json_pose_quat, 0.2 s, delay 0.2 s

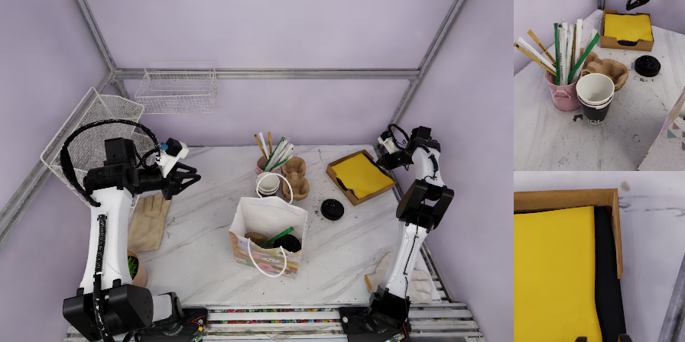R 569 -481 84, 53 22 -82, 38 -93 -1, 16. L 302 223 341, 45 -79 -41, -87 -50 2, 22. Camera -119 58 876, 63 -1 -78, -1 -100 0
{"right": {"position": [0.569, -0.481, 0.084], "rotation": [0.061, -0.937, -0.181, -0.292], "gripper": 0.016}, "left": {"position": [0.302, 0.223, 0.341], "rotation": [0.279, 0.731, -0.415, 0.464], "gripper": 0.022}}

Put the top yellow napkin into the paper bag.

{"right": {"position": [0.571, -0.477, 0.056], "rotation": [0.068, -0.937, -0.183, -0.290], "gripper": 0.015}}
